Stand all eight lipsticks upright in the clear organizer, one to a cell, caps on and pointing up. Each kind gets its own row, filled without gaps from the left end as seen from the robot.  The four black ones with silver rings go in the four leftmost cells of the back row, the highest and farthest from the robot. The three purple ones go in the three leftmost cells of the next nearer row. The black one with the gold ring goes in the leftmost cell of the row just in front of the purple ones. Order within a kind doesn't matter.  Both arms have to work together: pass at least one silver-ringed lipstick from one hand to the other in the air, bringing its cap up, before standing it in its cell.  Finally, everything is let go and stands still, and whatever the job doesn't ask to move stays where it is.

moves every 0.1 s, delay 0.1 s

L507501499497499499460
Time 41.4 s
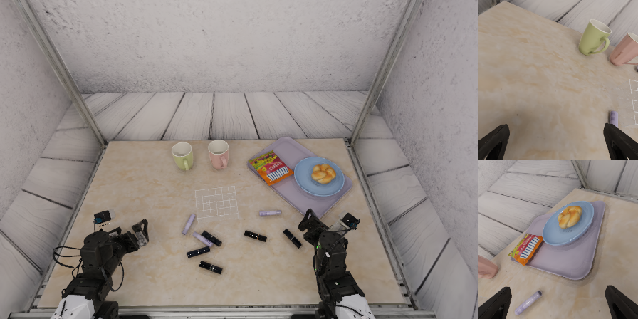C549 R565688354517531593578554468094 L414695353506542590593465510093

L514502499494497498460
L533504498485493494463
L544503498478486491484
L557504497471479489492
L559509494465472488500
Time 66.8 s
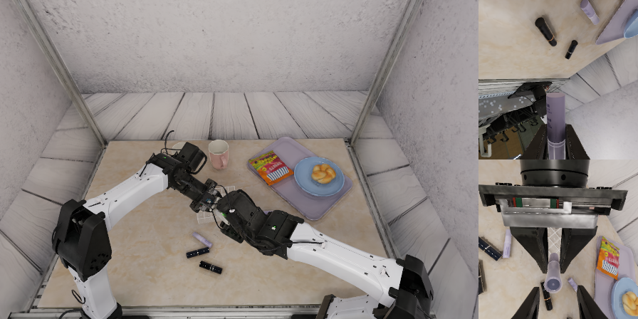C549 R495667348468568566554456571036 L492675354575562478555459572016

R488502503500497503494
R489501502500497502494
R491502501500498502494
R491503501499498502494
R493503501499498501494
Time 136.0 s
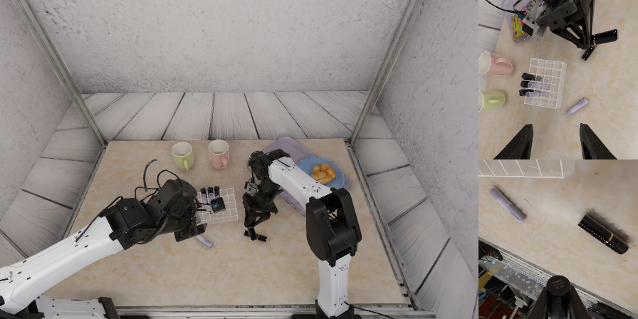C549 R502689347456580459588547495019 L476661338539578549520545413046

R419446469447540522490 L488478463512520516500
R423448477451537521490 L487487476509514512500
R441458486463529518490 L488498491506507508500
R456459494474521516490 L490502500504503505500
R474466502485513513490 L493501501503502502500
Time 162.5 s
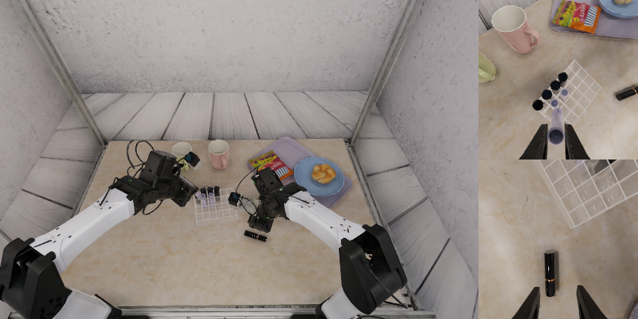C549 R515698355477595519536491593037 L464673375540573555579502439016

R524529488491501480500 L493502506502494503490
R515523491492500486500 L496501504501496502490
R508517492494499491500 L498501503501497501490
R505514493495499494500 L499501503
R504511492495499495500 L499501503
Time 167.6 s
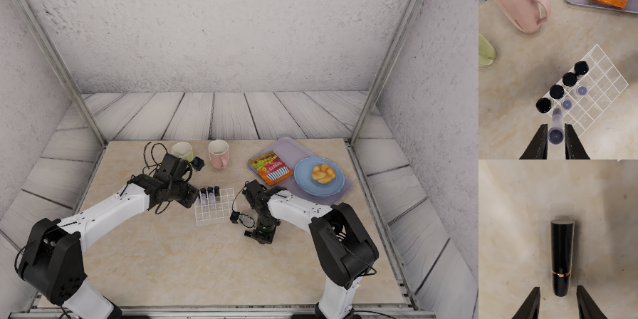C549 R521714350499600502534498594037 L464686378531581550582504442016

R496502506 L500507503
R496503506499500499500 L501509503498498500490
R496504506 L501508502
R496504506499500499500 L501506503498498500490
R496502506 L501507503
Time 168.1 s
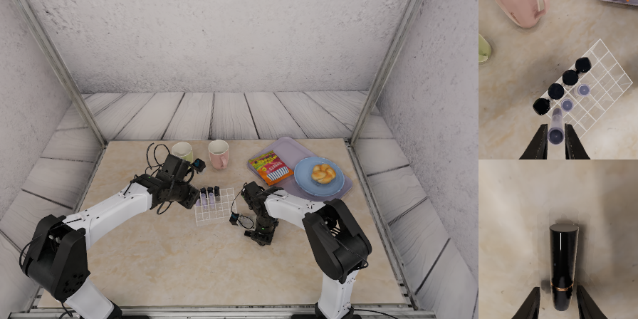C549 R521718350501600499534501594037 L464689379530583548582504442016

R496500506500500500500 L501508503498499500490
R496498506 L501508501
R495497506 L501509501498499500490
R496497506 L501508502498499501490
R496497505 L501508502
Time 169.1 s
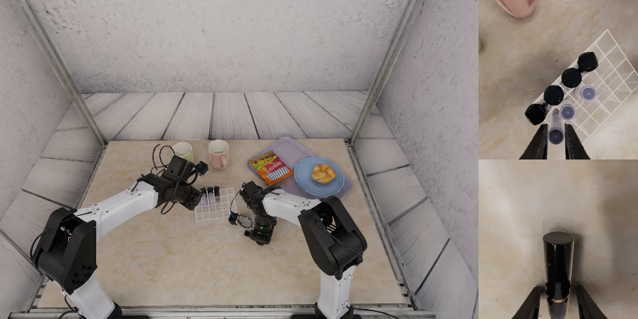C549 R520718351501600499534501594037 L465694379527586543581503442016

L500501502
hold
hold
hold
hold
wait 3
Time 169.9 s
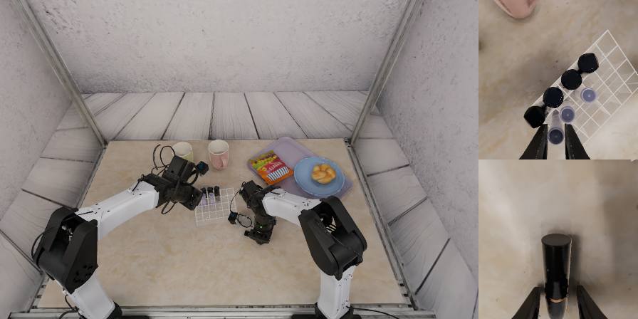C549 R520718351501600499534500594037 L465694380528585544581503442016

hold
hold
hold
R500500500499500500472 L500501499500500501531
R500499500499500500472 L500500499500500501531
R500498500500500500484 L499489499502499499523
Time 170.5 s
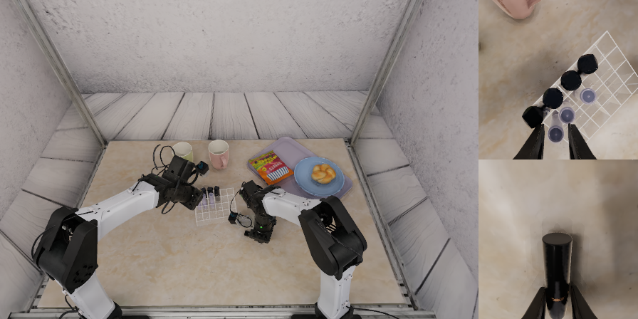C549 R520718351501600499534500594019 L466694380528585544581503442045

R501497499501500501491 L498478500505499498500
R500487499504500503491 L499470498507499496500
R499476500507500505491 L500463496508499493500
R491473501507498512490 L502462488508498489500
R484474501505495517490 L505468481505497486500
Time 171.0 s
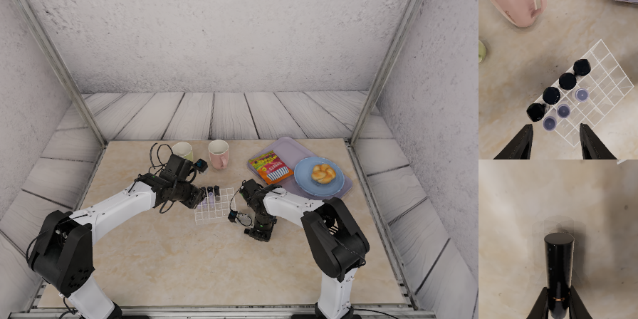C549 R520713352498600504534497594019 L466688379532581549581503442046

R469478502502490528490 L508474473503497482500
R456480504500485538490 L511474469502497479500
R444476507500481547490 L513472467502497477500
R435470510501479554490 L515468468503497475500
R429466510502477557490 L515468472503497476500
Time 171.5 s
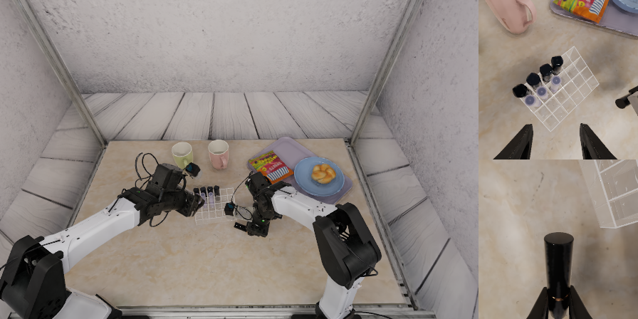C549 R506707354460592500520509598019 L468681367547572551582486445046

R427465509502475559490 L513471475503497478500
R433467508502477556490 L511478482502497483500
R438463509503478554490 L509485487502498486500
R452462509505483544490 L507492494502498491500
R464464508506487536490 L505497497502499494500
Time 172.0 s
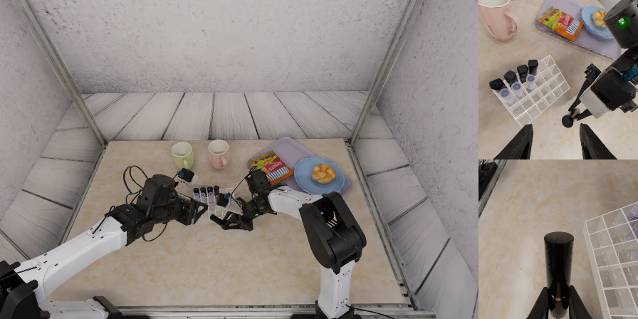C549 R484702357418555484492515598019 L472677360557563553580472447046

R479469505505491525490 L504494498502499495500
R488476504504494517490 L502493499502499496500
R493483502503496511490 L501493499502499497500
R496487502502497509490 L501494498
R497489502502497507490 L500495498
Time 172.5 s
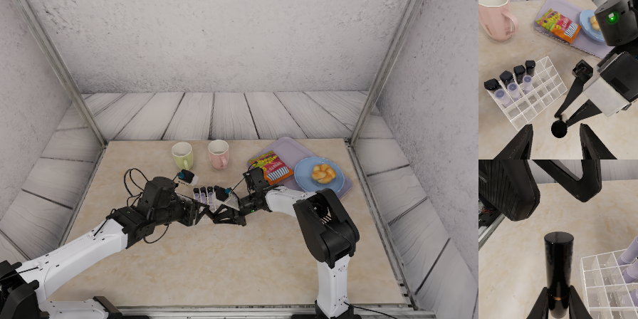C549 R480697359411542482485510598019 L473677361559561554579470447046

R497491501501497507490 L500495498
R498493501501498505490 L499495498
R499496501501499503490 L500494499
R500497501 L500495500
hold
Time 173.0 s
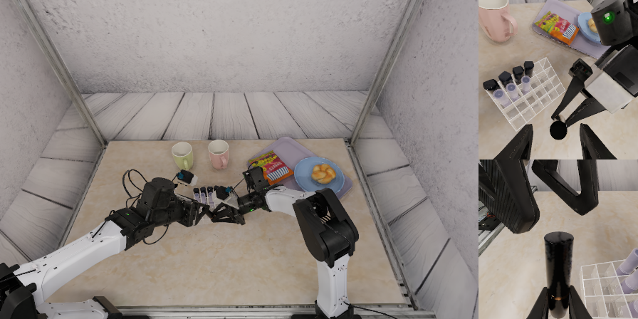C549 R479694358409537480481508598019 L473675360560559554579469447046

hold
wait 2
L502508500500500500495
L505515499500500500495
L507520499499500500494
L508522500499500501494
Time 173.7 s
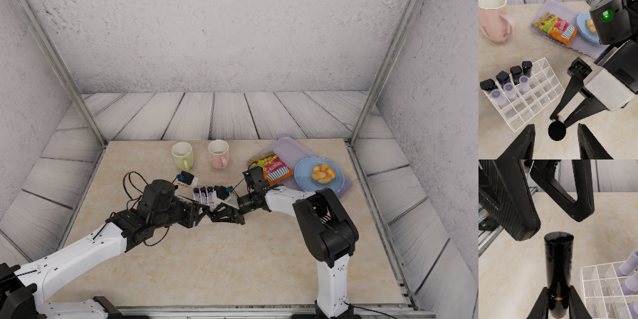C549 R479694358409537480481508598019 L474678359560559554578469446040

L506516503500500501494
L504512503500499501494
L502507504500499500494
L501506503500499500494
L500507503499500501494
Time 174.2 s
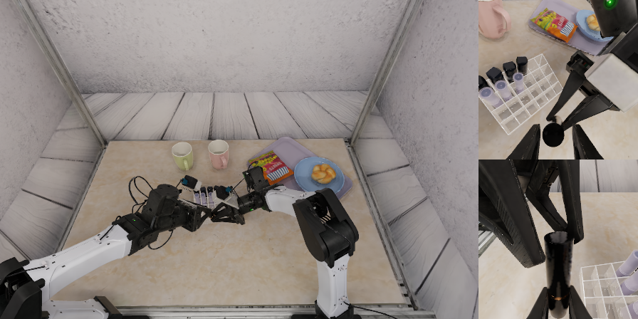C549 R479694358409537480481508598019 L476680359561558555578469446029

L500508502498500501494
L500507501498500501494
L500504500499500501494
L500501500500500500494
L500500501500500500494
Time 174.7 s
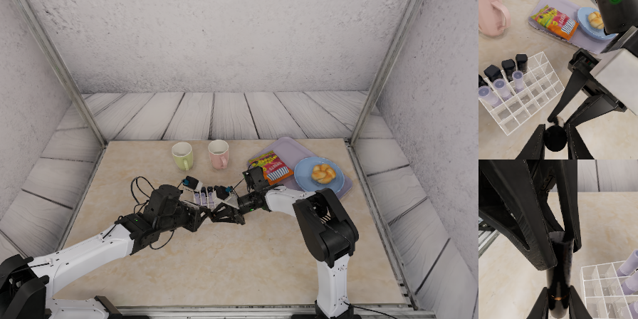C549 R479694358409537480481508598019 L476682359560559554578469446020

L500500500500500500495
R502500500501500500528 L500500500500500500490
R503499501500500500528 L500500500500500500490
R514495503500500500520 L497498503500497501491
R524491505 L494495506501493503490
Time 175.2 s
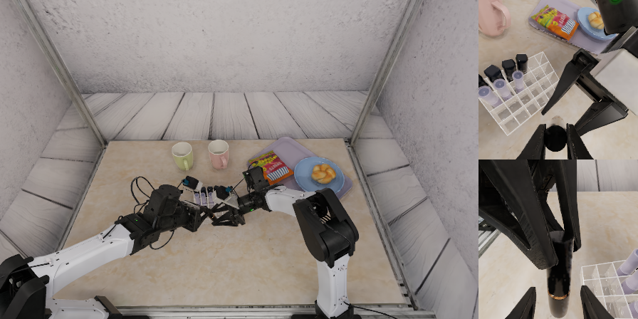C549 R479694359410538480482509598045 L476682359560559554579469446019

R532491505501502501500 L485487516502483506490
R535490500501503502500 L476480524503474509490
R544489495501505503500 L471472530504468511490
R553490492501508503500 L466471532504465512490
R558492492501509503500 L468483524501470511490
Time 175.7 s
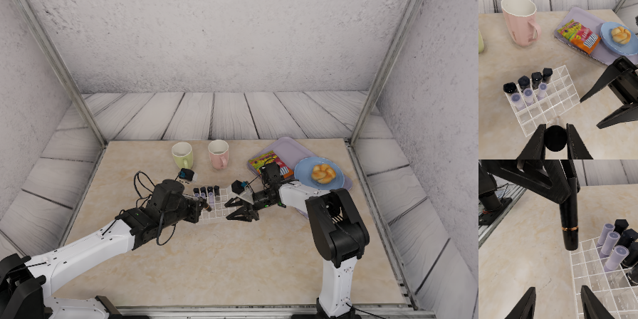C549 R496693363409539490492509599045 L470675368539560570592478468019

R556494492501509503500 L471493516499476510490
R540495491500505503500 L479503507497484508490
R526496488500502503500 L486506502497490507490
R511496487500499503500 L492502500498495504490
R503496486500497503500 L495498500499497503490
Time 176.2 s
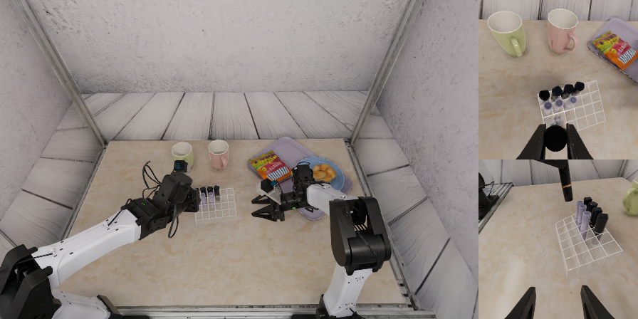C549 R513692365408540502505507600045 L464676372519564574598487486019

R500496487499497504500 L496495500
R499496488499498504500 L497494500
R498495490499498504500 L497494500
R498495490500498503500 L498494501
R498495492500498503500 L498494501
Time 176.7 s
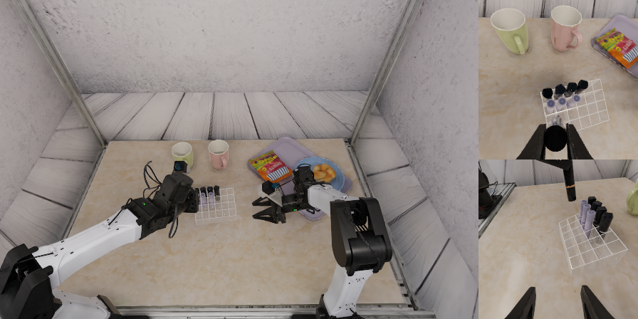C549 R513692363408539500504508600045 L463675372518564574598488487019

R499496495 L499497500
R499499497
hold
hold
hold
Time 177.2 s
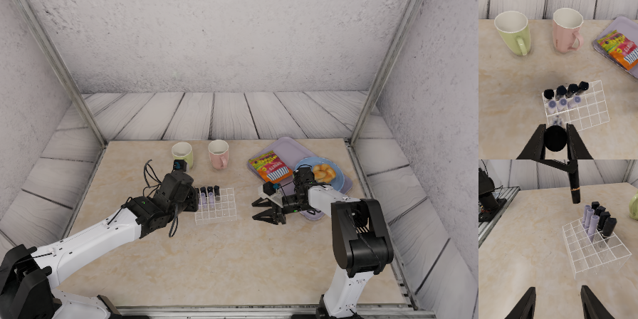C549 R513691362407537499502507600045 L463675372517565574599489488019

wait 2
L498504502500499500490
L496508504499498501490
L497518505496498503490
L498527506494499505490
L500531506493499505490
L500529506494499505490
L499520505496499503490
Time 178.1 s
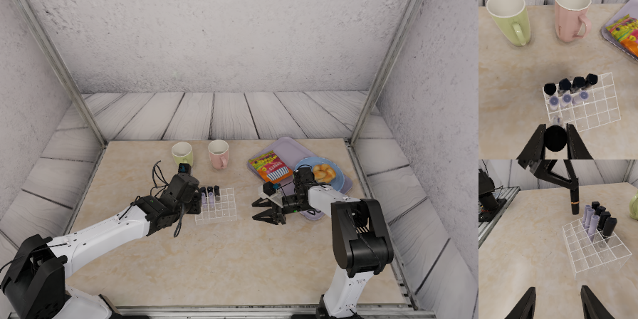C549 R513691362407537499502507600045 L463685373512571569599494489019

L499513505497499502490
L499505504
L499501504
L498500503
L498500503
